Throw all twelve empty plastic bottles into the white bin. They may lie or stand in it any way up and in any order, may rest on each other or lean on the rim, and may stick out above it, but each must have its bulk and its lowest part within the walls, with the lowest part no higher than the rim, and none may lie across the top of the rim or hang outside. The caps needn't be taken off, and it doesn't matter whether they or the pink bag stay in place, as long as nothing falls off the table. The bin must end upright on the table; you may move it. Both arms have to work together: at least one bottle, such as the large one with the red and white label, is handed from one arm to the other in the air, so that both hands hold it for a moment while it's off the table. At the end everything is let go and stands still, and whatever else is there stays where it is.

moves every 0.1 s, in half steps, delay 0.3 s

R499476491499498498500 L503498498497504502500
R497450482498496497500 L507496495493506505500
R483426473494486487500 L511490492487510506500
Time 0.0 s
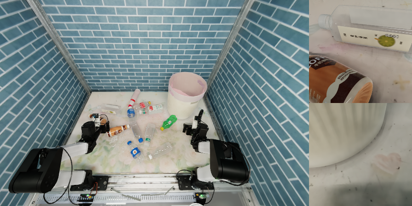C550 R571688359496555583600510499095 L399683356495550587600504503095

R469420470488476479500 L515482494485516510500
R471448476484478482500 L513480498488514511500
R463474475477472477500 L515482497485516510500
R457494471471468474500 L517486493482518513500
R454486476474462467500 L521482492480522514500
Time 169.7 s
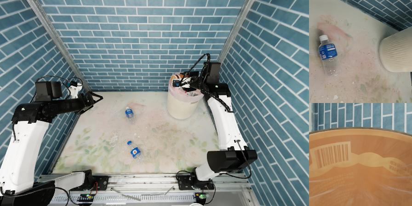C550 R535602380460548578493413549054 L421617345551555566574433499094

R556528524480532492490 L444508498512466504500
R549528517481528494490 L451500503514470502500
R544524513484524494490 L456502504512472504500
R540518511487522495490 L463502507510476503500
R533514508489518495490 L466500507510480503500
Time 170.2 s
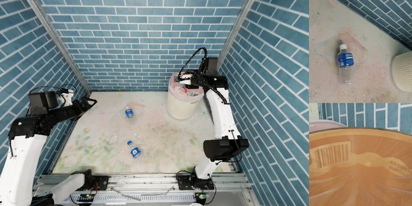C550 R544608388479560577498421561054 L412621341536553577574434511094

R532512507490516497490 L467500509508480501500
R529512506492516499490 L469502508507482503500
R529512506492516499490 L472500505507482503500
R527512507492514499490 L472500505508482501500
R522508504493512497490 L476498507508486501500
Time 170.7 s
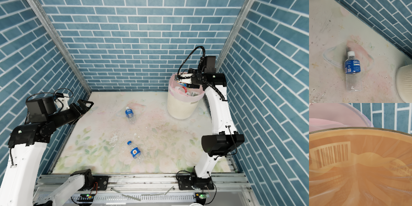C550 R548610391487564576501424565054 L408623339529552581574434516094

R518504502494508499490 L478494511507488503500
R515502497497506500490 L483492514507492503500
R512500499 L485492513505492504500
R512502499 L485492513504492502500
R512500499 L485494513504492502500
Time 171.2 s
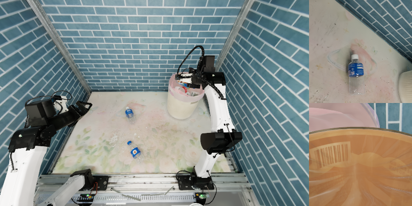C550 R550612392492566574504426567054 L407624338525551583573434519094

R509500499 L489494513504494502500
R506500498 L491496509
L495498506
hold
hold
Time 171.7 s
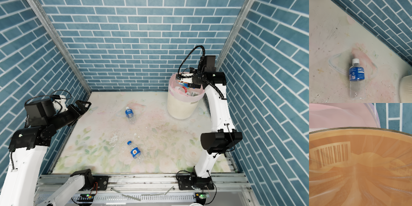C550 R552612392493567574505426567054 L405623339521549584573435520094

hold
hold
hold
hold
R500502500498500501540
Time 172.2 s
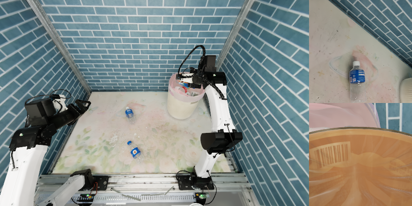C550 R552611392493567574505426567054 L405623340521549585573435520094

R498502501500500500540
R500502500500500500530
hold
hold
hold
hold
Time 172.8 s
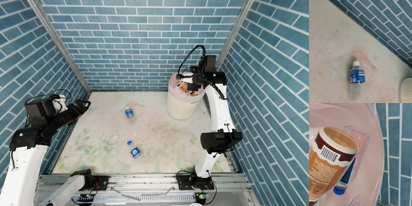C550 R552612392493567574506426567094 L405623340521549585573435520094

hold
R486488483498502501500
R471472466498502504500
R456464445496506508500
R441454427495506511500
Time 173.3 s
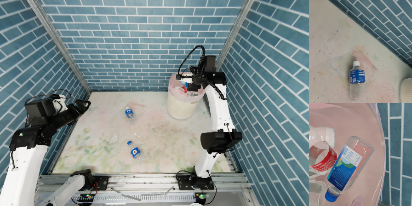C550 R552612392493567574506427568094 L405623340521549585573435520094

R436454413494508512500
R443460406491510511500
R446472403489512513500
R449486404486514512500
R448506409481516511500
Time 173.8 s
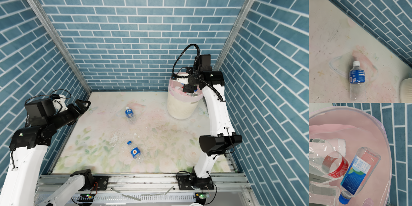C550 R542608383491570571512430571094 L405623340521549585573435520094

R450524413476518512500
R452538419474518511500
R455548419473518510500
R455546424474520509500
R455544424474520509500
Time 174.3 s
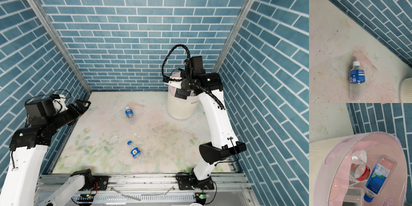C550 R529608368490576564521439576094 L405623340521549585573435520094

R456546428476520507500
R458550431475520506500
R460552433475520506500
R459550436476520505500
R459552436478520503500
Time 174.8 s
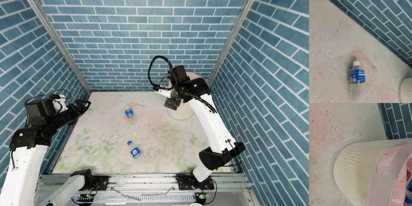C550 R519618358491585552530452582094 L405623340521549584573435520094

R458554437478520503500
R476536453484516502500
R475534454484516502500
R469540453484516502500
R458556444480516500500
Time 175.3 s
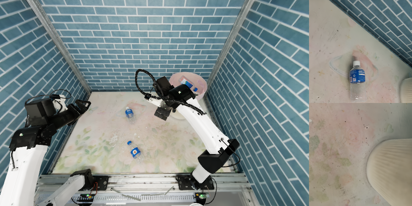C550 R508630347492592539540467586094 L405623340521549584573435520094

R453564440477516499500
R451562444477518499500
R449566446476520497500
R467548460482514498500
R467548457480514497500
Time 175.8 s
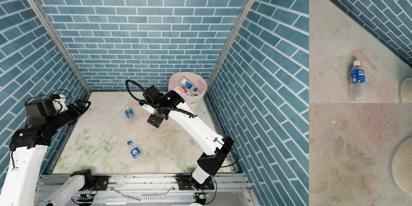C550 R500639339493595531548476584094 L405623340521549584573435520094

R462548451480516500500
R448558441477516499500
R445566433473516497500
R444566435474518499500
R446562435476520497500
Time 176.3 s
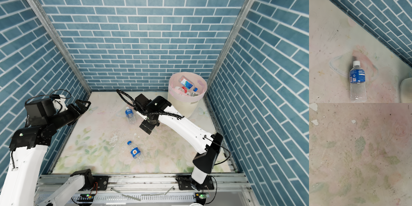C550 R492646333495597524555483581094 L405623340521549584573435520094

R447560432476520497500
R445558433476520497500
R448558434476520497500
R464540449482516498500
R466532453483514500500
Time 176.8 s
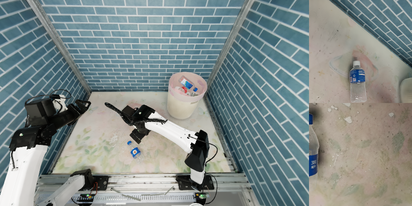C550 R480660322497599510564494576094 L405623340521549584573435520094

R470526455484514499500
R470528455483512497500
R471526456485508496500
R476516463489506498500
R478508469492504499500
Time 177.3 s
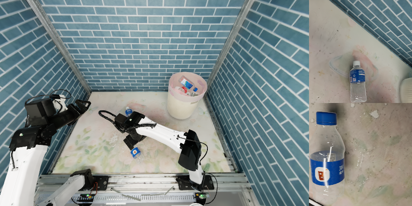C550 R473668315498600502572501569094 L405623340521549584573435520094

R483506473492504499500
R484508474492502499500
R487508475490502497500
R487508472492502496500
R487508472492500496500
